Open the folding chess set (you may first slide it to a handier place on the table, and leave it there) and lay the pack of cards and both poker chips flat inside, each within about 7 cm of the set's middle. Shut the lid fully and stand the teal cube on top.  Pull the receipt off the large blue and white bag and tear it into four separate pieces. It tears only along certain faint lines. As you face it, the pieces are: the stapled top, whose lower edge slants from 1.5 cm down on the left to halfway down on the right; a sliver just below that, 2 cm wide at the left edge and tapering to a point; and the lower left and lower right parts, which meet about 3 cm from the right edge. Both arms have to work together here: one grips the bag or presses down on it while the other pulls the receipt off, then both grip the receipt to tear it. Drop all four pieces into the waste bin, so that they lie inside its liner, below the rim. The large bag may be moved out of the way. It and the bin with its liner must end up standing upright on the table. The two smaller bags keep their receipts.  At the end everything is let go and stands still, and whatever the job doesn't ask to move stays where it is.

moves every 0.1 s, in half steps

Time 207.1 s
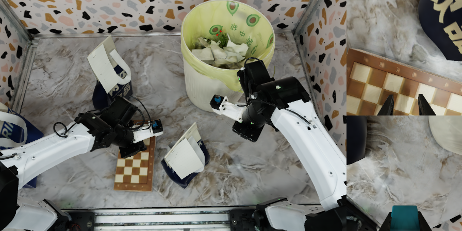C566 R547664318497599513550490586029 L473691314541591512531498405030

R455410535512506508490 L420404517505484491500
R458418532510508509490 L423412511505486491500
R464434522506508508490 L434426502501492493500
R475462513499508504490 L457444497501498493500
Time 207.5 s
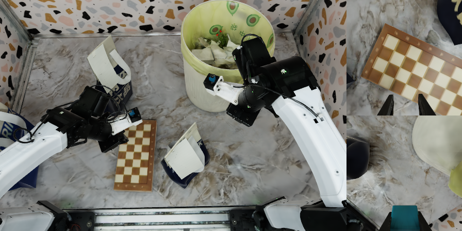C566 R540648324493597522552484584029 L459682317540590518542499409030

R465464515502508507490 L457442497501498493500
R458460517502508510490 L452438497505496491500
R446448524505506512490 L438428501505492491500
R459462522503506511490 L456434501508496491500
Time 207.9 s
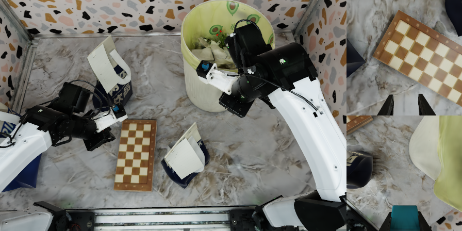C566 R535641326489596526554484583029 L451678317539590519548498412030

R449478518499506510490 L459434498508498491500
R437488516495506509490 L453436496505496491500
R418486523495506512490 L436430497507492490500
R437492519496506510490 L457436497508496491500
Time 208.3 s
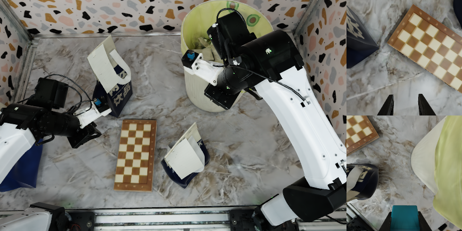C566 R523636330484595527554485583029 L440672318538589524556498417030

R440510513491508508490 L460438491508498491500
R434526508488508505490 L457438488507496493500
R414534509485506505490 L440432492508492491500
R433532509489504503490 L458438492509496492500
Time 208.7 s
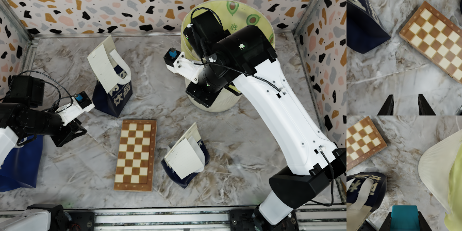C566 R513638330482596523555491583029 L430666318537589527562498421030

R439538505487506502490 L460438488509498492500
R441542501489506501490 L457438485509496492500
R426550498486504501490 L441430488511490491500
R438544501489504501490 L461438489511496494500
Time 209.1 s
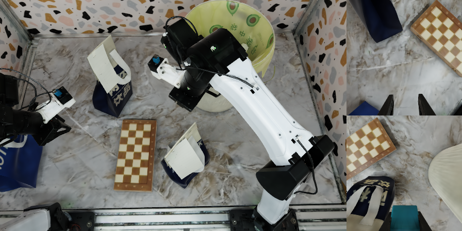C566 R504644329484597516555496584029 L421661317536588531568498427030

R439548502490504499490 L489452488509504492500
R439550499490504499490 L508466488508508494500
R429558496490502499490 L512470489508508494500
R442550499493504499490 L511470494508506494500
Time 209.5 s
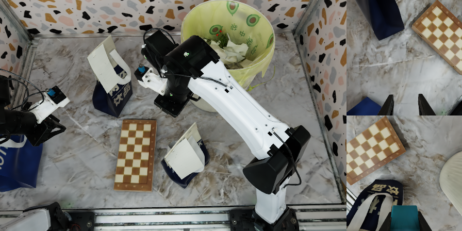C566 R497651326486598510554499584029 L419660317536588531568498427030

R443554498494504497490 L510468495508506494500
R443558495493504496490 L510468495510506495500
R436570488491502495490 L507472498510504495500
R447560493494502495490 L504480498507502498500
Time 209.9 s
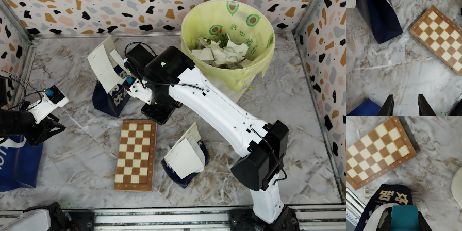C566 R489658323489599505554501584029 L420657316538586533566499425030

R449560492494504495490 L501492499
R450562487494504495490
R444572482495504493490
R453562487497502495490
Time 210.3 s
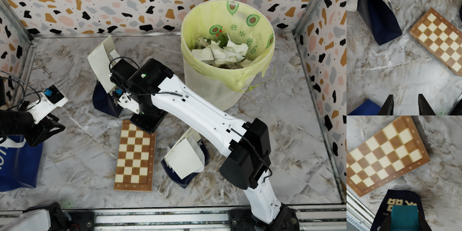C566 R481668319493600501553503585029 L421656316539586534566499425030

R454564486497502495490
R455570484497504492490
R454580480497504489490
R459572482498502490490
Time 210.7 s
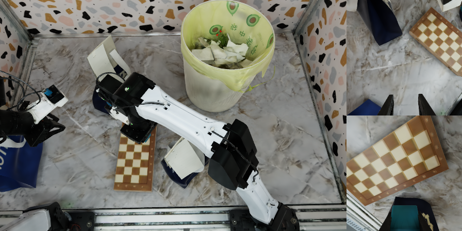C566 R475675315497600498552503585029 L421656316539586534566499425030

R464560486501502493490
R470546495504504496490
R473544494504504496490
R476546494503504494490
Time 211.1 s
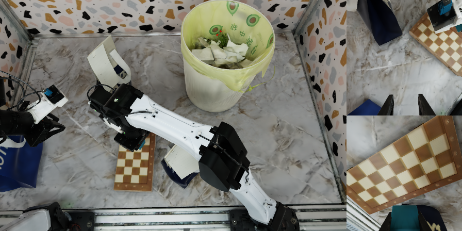C566 R470682311499600497552503585029 L421656316539586534566499425030

R479544497503504494490
R483538501504504496490
R485534505
R485530505503502497490
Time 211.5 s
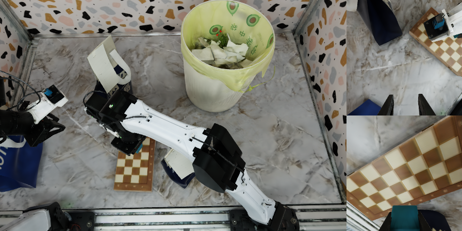C566 R468685309500600497552502585029 L421656316539586534566499425030

R486534501
R487536499503502494490
R490532499
R492526503
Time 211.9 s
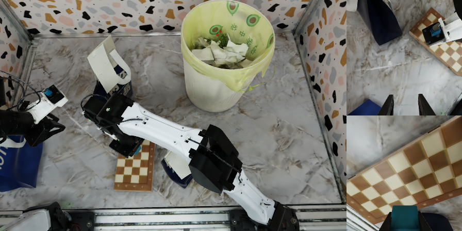C566 R467687308501600497552502585029 L421656316539586534566499425030

R495522509
R496522510
R498522509
R498520509
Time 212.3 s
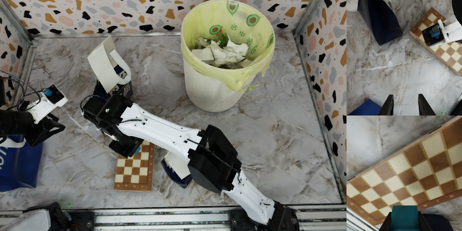C566 R467688308502600497553501585029 L421656316539586534566500425030

R498518509
R497510506
R499504504
hold
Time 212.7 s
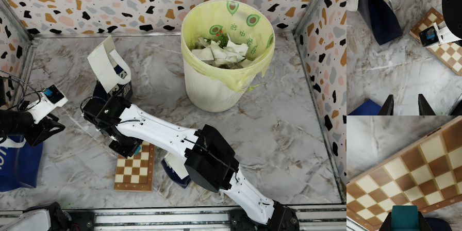C566 R466690309503600498553500585029 L421656316539586534566500425030

hold
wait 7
R500512497
R500522497
R501530496
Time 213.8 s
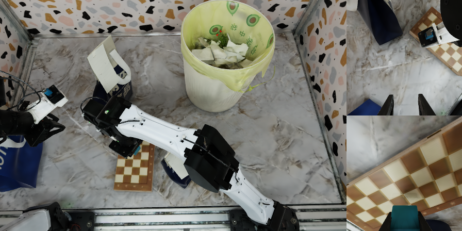C566 R466692309503600499553500585029 L421656316539586534566500425030

R504526496
R501522496
R500520497
R500522497
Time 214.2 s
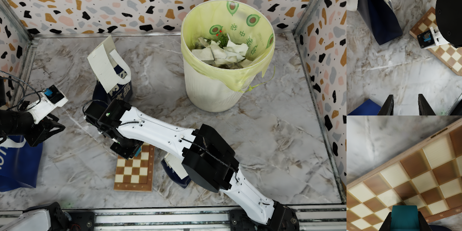C566 R466695309503600499553500585029 L421656316539586534566500425030

R501516496
R503518494
R503520494
R505520494
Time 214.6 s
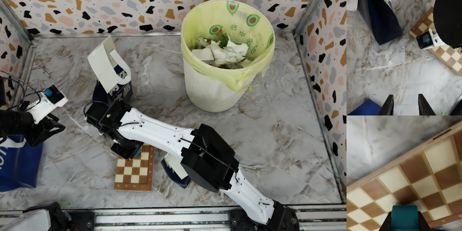C566 R466697310502600499553500585029 L421656316539586534566500425030

R504516496
R503512494
R503508494
R505508494
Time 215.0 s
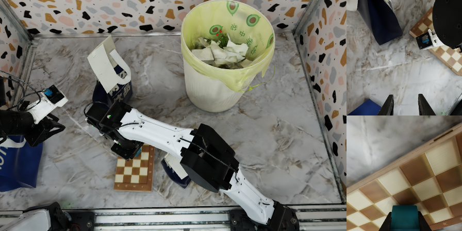C566 R466697310502600499553500585029 L421656316539586534566500425030

R505508494497498497528
R505508494497498497528
R505508494497498497518
R505508494
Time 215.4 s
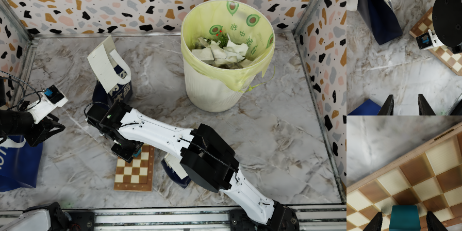C566 R466698309502600499553500585056 L421656316539586534566500425030

R504506496
hold
hold
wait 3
R499460499
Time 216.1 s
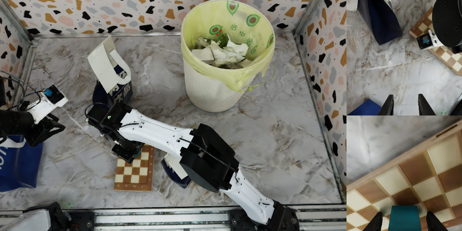C566 R467698309503600498553500585056 L421656316539586534566500425030

R497420500
R511394512503502505500
R530390521506502508500
R564400528506504508500
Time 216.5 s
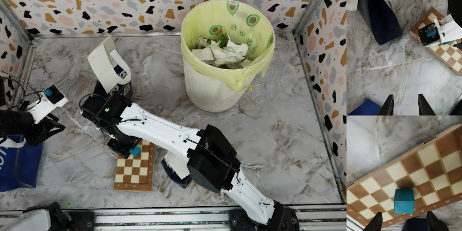C566 R466687311499600500552500585056 L421656316539586534566500425030

R577388542509506516500
R582372552513506522500
R577368555516506527500
R575372548517504529500
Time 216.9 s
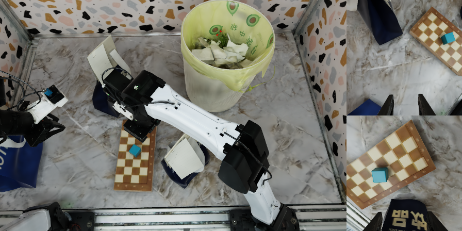C566 R479669319490599507557500582056 L421656316539586534566500425030

R579380538516502527500
R581384532517500529500
R584386529519500530500
R589390520520500531500
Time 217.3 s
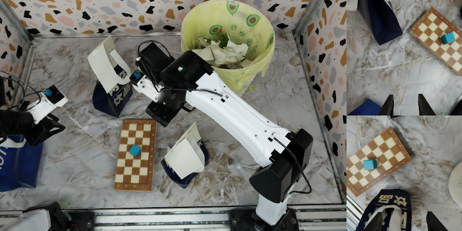C566 R493653325478597514559501581056 L421656316539586534566500425030

R590392516522500533500
R595398507523500534500
R596402503526500534500
R586418494526498531500
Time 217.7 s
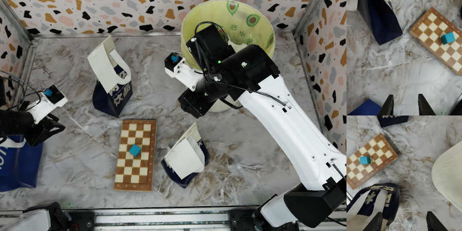C566 R511639326466591525563502578056 L421656316539586534566500425030

R573428490524496530500
R559440488521494524500
R534456492517494520500
R528462493517494517500
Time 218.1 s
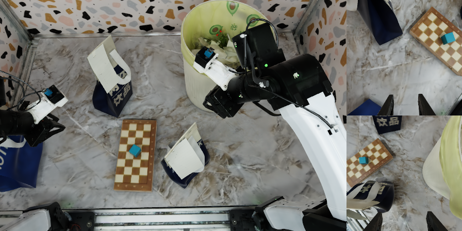C566 R522633325459585532564502577056 L421656316539586534566500425030

R525468490515494516500
R525466490515496516500
R524462492516498515500
R517466493515498513500
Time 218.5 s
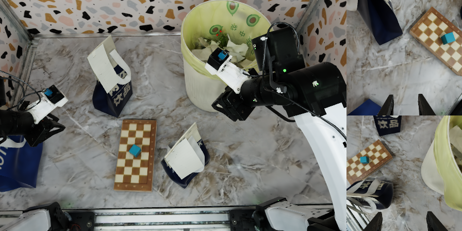C566 R527630323455582535563502577056 L421656316539586534566500425030

R512470495513498512500
R511474497512498511500
R511474497512498511500
R510474495512498511500
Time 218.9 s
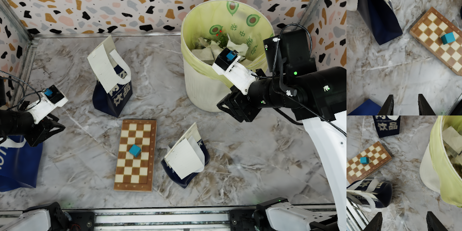C566 R530629322453580537563502577056 L421656316539586534566500425030

R511474494512498511500
R505476494510498509500
R500478497509498508500
R497482497507498507500
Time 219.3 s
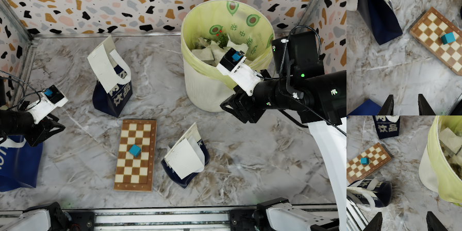C566 R531628322452579538563502577056 L421656316539586534566500425030

R497482500507498507500
R497482500507498507500
R497484500507498507500
R497484500506500505500
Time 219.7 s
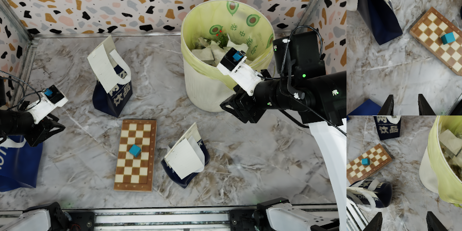C566 R531627322450578538563502578056 L421656316539586534566500425030

R497488500507500504500
R499492501
R500496503
hold
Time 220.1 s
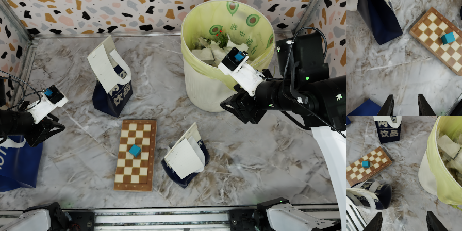C566 R531626321449576540562500578056 L421656316539586534566500425030

hold
hold
hold
hold
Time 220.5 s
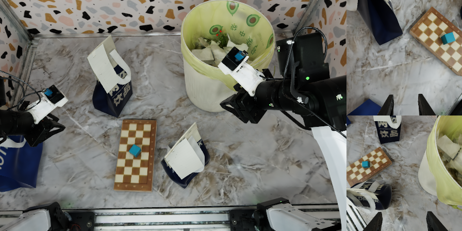C566 R531626322449576541563500578056 L421656316539586534566500425030

hold
hold
hold
hold
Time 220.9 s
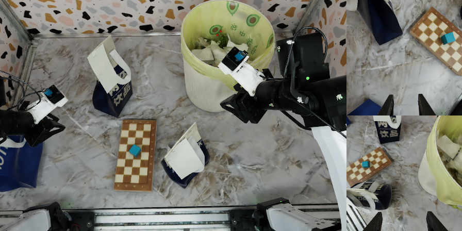C566 R531626322449576541563500578056 L421656316539586534566500425030

hold
hold
hold
hold
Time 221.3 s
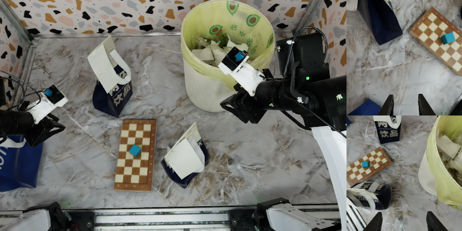C566 R531626322449576541563500578056 L421656316539586534566500425030

done
